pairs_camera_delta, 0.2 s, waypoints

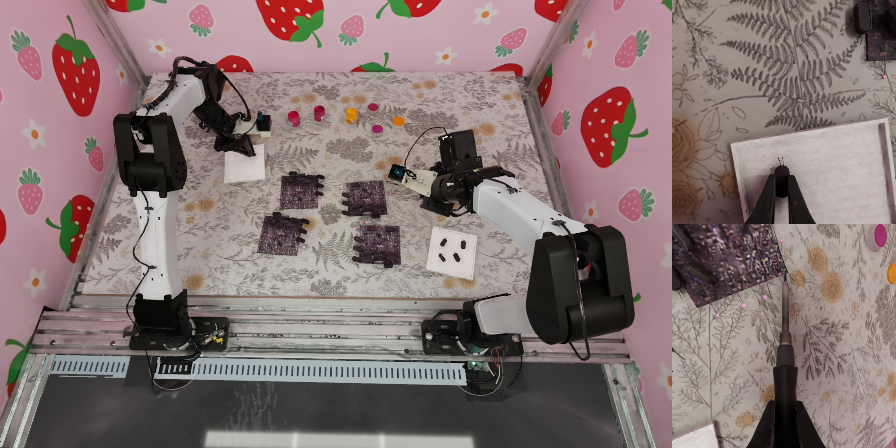R 211 -76 884, -12 -5 99, 33 -94 -1, 15. L -230 -192 1019, 42 46 79, -5 87 -48, 9. Camera 832, -2 -46 -89

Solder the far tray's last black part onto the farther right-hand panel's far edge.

R: position x=+0 y=+0 z=+0 rotation rx=+0.1 ry=+0.0 rz=+0.0 grip=-15 | L: position x=+11 y=-14 z=-28 rotation rx=+0.9 ry=+0.0 rz=-0.1 grip=-9
